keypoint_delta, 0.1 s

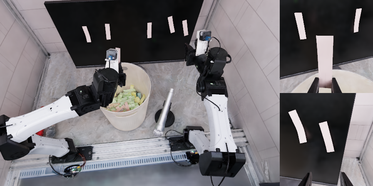R 215 502 536, -21 9 97, 98 1 21, 41. L -103 509 440, 14 19 97, 98 8 -16, 17. Camera 881, -2 86 51, 100 2 0

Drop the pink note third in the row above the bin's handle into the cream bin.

R500500500504500501496500499 L476507467498516493532520491
